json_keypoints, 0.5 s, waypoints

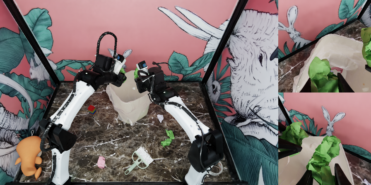R 476 -63 316, 79 47 -40, 52 -86 0, 35. L 494 32 310, 64 -43 -64, -55 -84 1, 36. Camera -104 -57 912, 63 -1 -78, -1 -100 0
{"right": {"points": [382.0, -119.6, 363.5, 462.3, -39.4, 315.9, 490.6, -86.2, 316.1]}, "left": {"points": [417.1, 83.2, 386.6, 478.8, 8.8, 310.3, 509.4, 55.3, 310.0]}}

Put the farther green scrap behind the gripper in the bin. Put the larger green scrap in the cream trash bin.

{"right": {"points": [382.0, -119.6, 362.1, 462.7, -40.5, 314.0, 489.7, -85.3, 314.1]}, "left": {"points": [416.4, 83.7, 387.5, 479.6, 9.6, 312.4, 508.9, 54.4, 312.1]}}
